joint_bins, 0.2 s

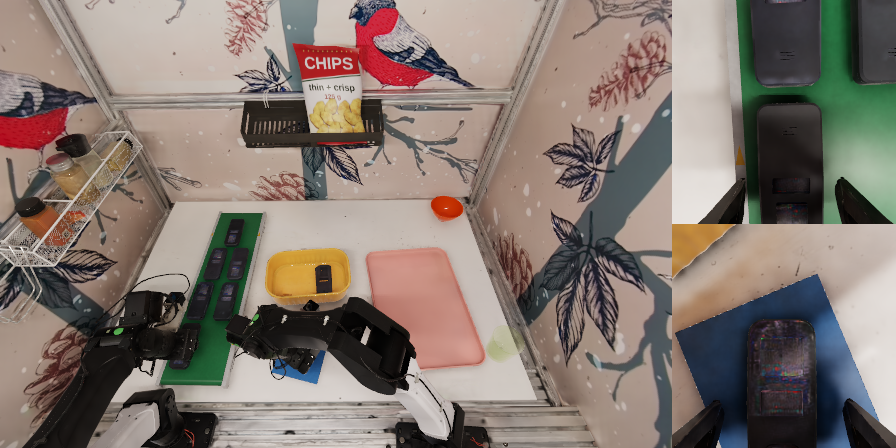R joints 71 124 90 -61 25 104, 196 29 24, 36 -23 -90, -55 -83 0, 82. L joints 10 45 26 -50 4 8, 173 321 59, 36 1 -93, 1 -100 -1, 61. Camera -131 -86 847, 68 4 -74, 4 -100 -1

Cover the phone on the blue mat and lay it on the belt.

128 127 128 128 128 128 238 128 120 128 128 129 128 178
